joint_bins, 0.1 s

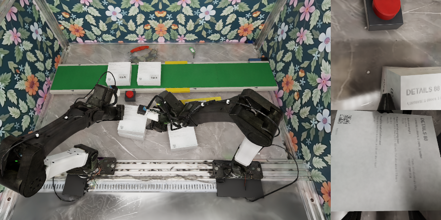R joints 57 96 47 4 -15 -22, 188 71 61, 13 70 -71, 99 -11 7, 54. L joints -20 60 28 -27 6 -21, 227 200 60, 42 -27 -86, -10 -96 26, 0. Camera -180 -17 838, 48 2 -88, 3 -100 -1

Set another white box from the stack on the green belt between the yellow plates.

127 123 131 119 127 127 152 127 128 132 124 127 127 0
